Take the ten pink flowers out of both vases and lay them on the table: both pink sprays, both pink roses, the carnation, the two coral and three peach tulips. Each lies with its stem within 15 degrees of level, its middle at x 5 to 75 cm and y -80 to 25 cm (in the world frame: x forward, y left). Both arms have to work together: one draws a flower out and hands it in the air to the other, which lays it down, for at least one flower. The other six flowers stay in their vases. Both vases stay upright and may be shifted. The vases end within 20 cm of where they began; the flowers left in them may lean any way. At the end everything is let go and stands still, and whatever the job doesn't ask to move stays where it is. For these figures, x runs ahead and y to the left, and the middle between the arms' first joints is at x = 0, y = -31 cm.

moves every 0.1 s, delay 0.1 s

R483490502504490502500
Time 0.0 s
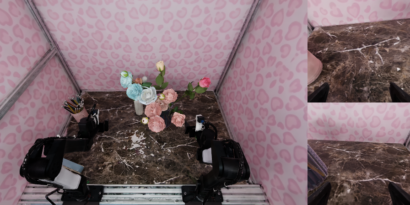C550 R562695375487521597599501513092 L414701383501546589600506495092

R467479503509481504500
R448468500514469506500
R435459498518461507500
R431458495519458507500
R433460492518458507500
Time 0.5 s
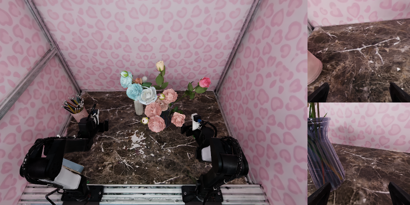C550 R547688376457509590590503543092 L414701383501546589600506495092

R445472494513466506500
R455482495508473505500
R473488498505484503500
R486491500504492502500
R494492500503496502500
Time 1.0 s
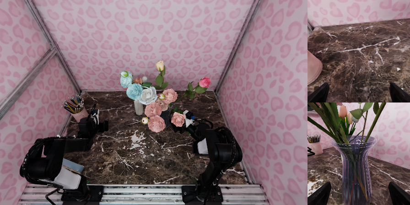C550 R533682376433498574574501567092 L414701383501546589600506495092

R496494500502498501500
R497496500
R497496500
R497496500
R497496500
R497496500
R498497500
R499498500
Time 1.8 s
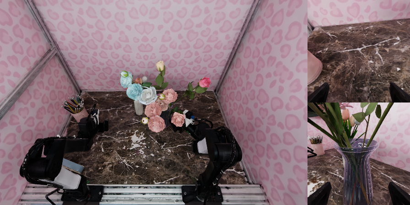C550 R532681376432496573573501568092 L414701383501546589600506495092

hold
hold
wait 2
R495506512497503500500
R490511523494506499500
R478511535494506499500
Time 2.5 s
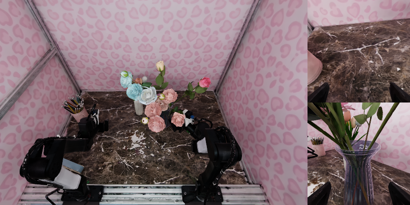C550 R529680378431495572572501570092 L414701383501546589600506495092

R472512541494507497500
R473511539496506497500
R477510534497505497500
R488509524497505497500
R495508516498504498500
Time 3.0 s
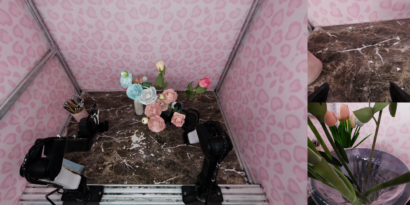C550 R516680391431496572572502569092 L414701383501546589600506495092

R499502505500502499500
R500498500501500500500
R501498499501500500460
R501498499501500500460
R501499499501500500460
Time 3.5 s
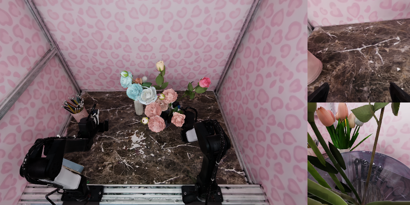C550 R515680391430496572572502570071 L414701383501546589600506495092

R502499500501501500460
R502499500501501500460
R502499500501501500460
R504496502501503499490
R506493504500505498490
R510496499499510498490
R515498495498514498490
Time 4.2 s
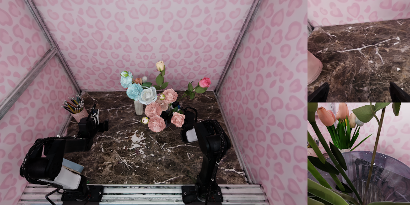C550 R515680392431497573573502569071 L414701383501546589600506495092

R522492486501523499490
R528486481505529500490
R527487476505531500490
R525488475505529500490
R518489479505522500490
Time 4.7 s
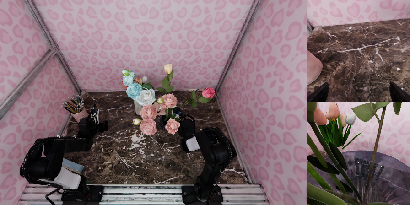C550 R520680382453499588588501547071 L414701383501546589600506495092

R512490483505515500490
R506498492504508499490
R502506497502502498490
R501507499
R501509499
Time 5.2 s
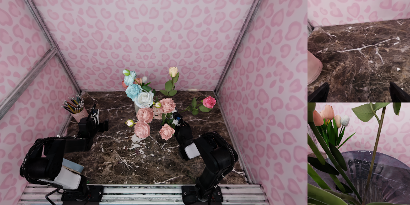C550 R521680379461496592592500539071 L414701383501546589600506495092

R498504501500499499490
R496500502500497500490
R496500502499497500521
R496500502499497499521
R495500501499498499519
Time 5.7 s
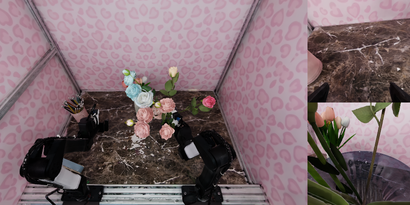C550 R520679379460494592592500540090 L414701383501546589600506495092

R497502501
R499503501
R499502501
R499502501
hold
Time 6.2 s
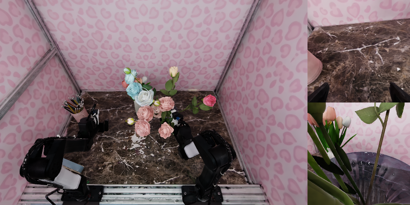C550 R520680379460496591592500540091 L414701383501546589600506495092

hold
hold
R500498500
R500497500
R500497500
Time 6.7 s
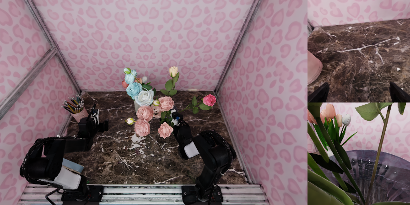C550 R520680379460497591592500540091 L414701383501546589600506495092

R500497500
hold
hold
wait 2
R506498488501500501500 L514486502507505496488
R511497476 L528472504514510493488
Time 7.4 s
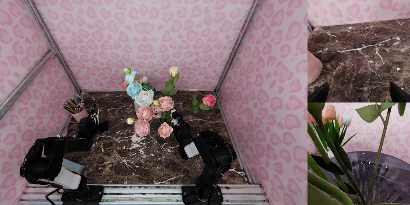C550 R520679379459496591591500541091 L414701383502546589600506495087

R524506463497505502500 L546452504523516489480
R534514457493510503500 L558435505530521486486
R546507461488525508485 L563429505532524484480
R555498467485539513485 L564429504532525484487
R557480467490543519475 L564428502531525485481
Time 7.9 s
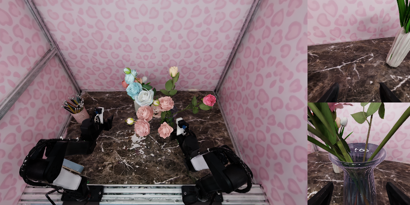C550 R529674363471495596595508529077 L433685384528519594596496473056

R562481464491543521482 L563427502529524486487
R555481464493536520475 L558429502527521487482
R545471465496529520484 L553432501524519488488
R526464475498516518492 L543452507516513492494
R509465484499505515500 L536469515510508495500
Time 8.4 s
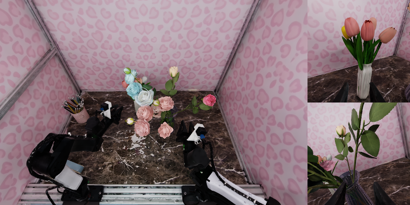C550 R543650346506484599590543501044 L455664385551489585585494448032

R501482499499501507500 L522483517505504498500
R497495509499500502500 L511494514502501499500
R496506511 L503498508
R495505508 L502499506
R496501503 L502498505
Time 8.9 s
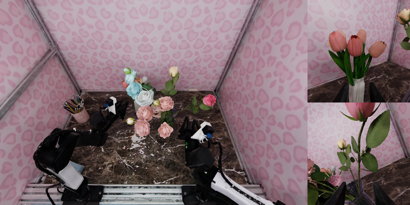C550 R544645347508484598588548500044 L460661388554486583583495445032

R497500502 L502497504
R498500502 L502498504
R498500502 L502498504
R499500502 L502499504
R499500502 L501499502
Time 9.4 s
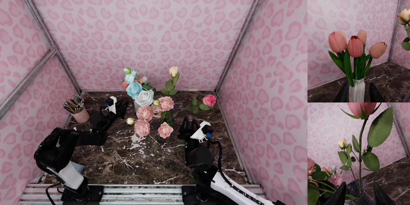C550 R543645347507484598587549501044 L460661389554485583583495445032

hold
hold
hold
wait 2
R498494508503498502500 L503504511498496502500
R496487516506495505500 L505510522496492503500
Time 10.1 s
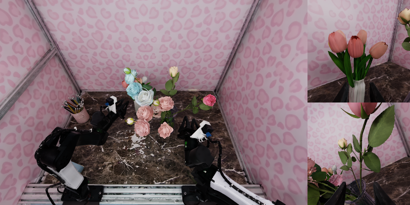C550 R543644348507484598587549502044 L461661390553485583584495445032

R496485531506495504500 L513509534495491504500
R495484539505495503500 L518510541495491504500
R496486538504496502500 L518506538496495504500
R497488532503496501500 L516504532497498503500
R499492519503497501500 L509505520498499503500
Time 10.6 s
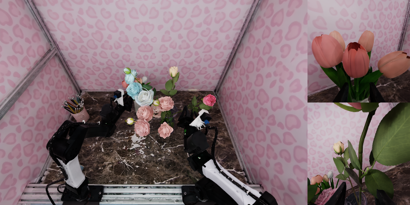C550 R544643364508484598587549501044 L468659404548486587587494451032

R501490509503499502500 L505504512499499503500
R499498503500500500500 L503502503500500501500
R499505501497501499500 L502498499501501499500
R500507500497501498460 L501498498501502499468
R501507500497501498460 L501498499501501500468
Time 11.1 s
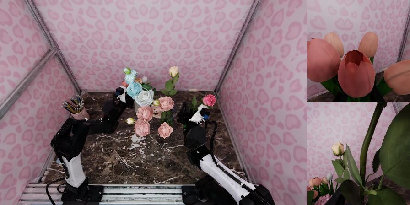C550 R544642366507484598587549501023 L470659407548486587587494451014

R501505500498501499477 L501498499501501500486
R501504499
R501504499
R501504499
R501504499
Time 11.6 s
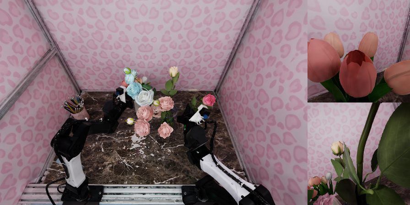C550 R544642366507484598587549501000 L470659407548486587587494451002

R500504500
R501504500
R503499498497500499500 L498492498500500501498
R505493495496500498500 L496486498498500503498
R507482492495499497500 L493474497497500503498
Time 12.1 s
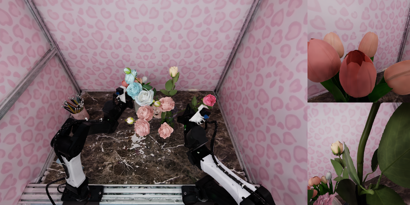C550 R545642365508486599587549500000 L470659407548487587587494451002

R510474491494499497500 L491462495496501504498
R512461489495498497500 L489447494496501503498
R512456487495497497500 L488441494496501503498
R511453486495496497500 L489441493495500502498
R511453486495496498500 L489445491494500502498
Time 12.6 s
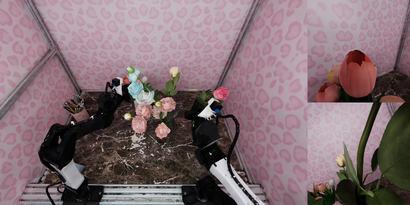C550 R552622360509486599587549499000 L468637405549486586586495450002

R509457491494496498500 L489451490493500502498
R506461496493496497500 L488453490493499502498
R506460496494495498500 L489456491494499501498
R506459496494495498500 L490457491496499500498
R507459494496496499500 L492469493498499499498
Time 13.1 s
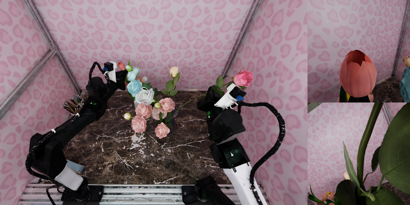C550 R559598354509487599588548498000 L466613403550486585586495449002

R507457492499496500500 L492479496499498499498
R505468494501498501500 L493491497
R503477498503499501500 L493496498
R499491502 L493497498
R498496504 L493497498
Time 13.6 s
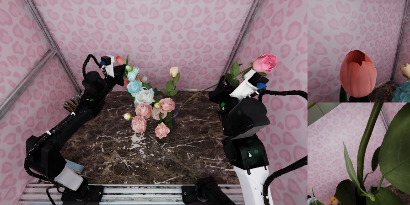C550 R562585351509486599588548498000 L466608402550485585586495449002

R498496503 L493497498
R498494502503498501500 L493496498
R498493502503498501500 L493495497
R498493502503498501500 L494494497
R497493501503499501500 L495493497
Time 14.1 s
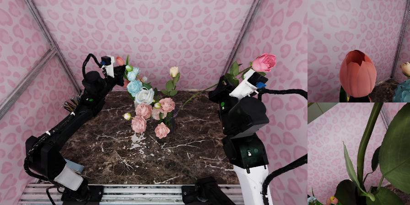C550 R562586351509487599588548499000 L465609402550487586586494449002

R498493501503499501500 L497495499
R499493499
R501494498 L500502501
R500496498 L500503501
R500498499 L500503501
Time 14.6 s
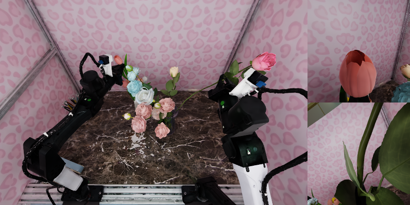C550 R562584352508485598587549500000 L464607401549486586586494450002

L501503501
L501503501
L501503501
L501502501
L501503501
L501503501
L501502501
L501502501
L501502501
L501502501
L501502501
L500502501
L501502501
R500501501496500496500 L498506500495500502498
R500502502492499493500 L496509499489500504498
R506510504484499487500 L486519494480499507498
R511522508476499482500 L477524487474498509498
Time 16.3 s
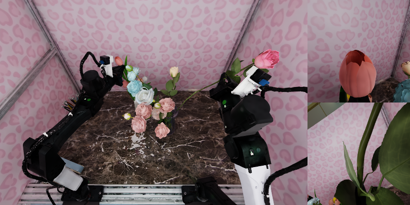C550 R563581350508486599589546500000 L463610402548494587587493451002

R515550521465499483500 L466538483468496511498
R515574532457497485500 L463550480465496513498
R513595542453496490500 L466567488464496513498
R512604544452496494500 L470582496464497514498
R511603538454496497500 L473586498465498514498
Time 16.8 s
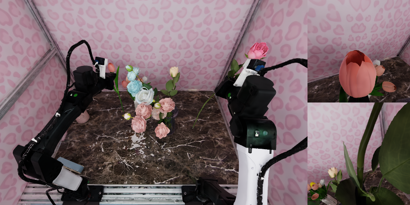C550 R571600363510529595594528481000 L449626400538533586592489463002

R513597531457496498500 L474587500466498513498
R514590522460497499500 L471582495467497514498
R515586518462496499500 L469574492469497514498
R516588516461496499500 L467570489470497514498
R518591515461495498500 L466569487470498514498
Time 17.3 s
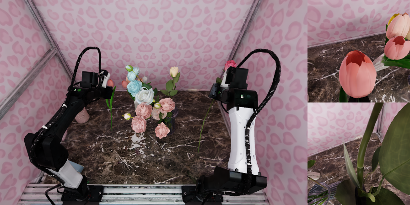C550 R578636376508573568594516471000 L437658401525570567596491473002

R520592512461495497500 L465570483468498514498
R523591508461495496500 L465569481468499513498
R524590505463495497500 L465568478467499513498
R524589504465494497500 L464567475467499512498
R522590501467493498500 L464565474468498511498
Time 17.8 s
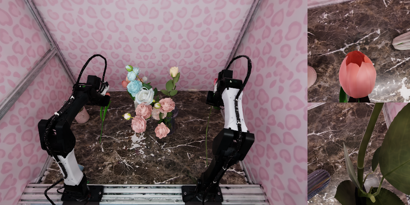C550 R585671385505596528596504472000 L424685398510593536598497480002

R520590500468492499500 L464564473469498510498
R520589503474492499500 L466563474472498509498
R520589506480493499500 L469562476474498508498
R515581498483494500500 L476559481480499506498
R510573492486495500500 L483557486486500504498
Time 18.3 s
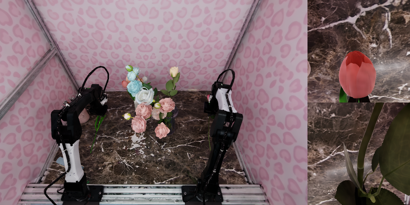C550 R592706389502600500598498478000 L412711393499600505599501485002

R505553486489497500500 L490543489492500502498
R502539483491498500500 L495532490495501501498
R501525484492498499500 L498520491496501500498
R501519485492498499500 L499515494497501500498
R498512484492500501528 L502504495498500498526
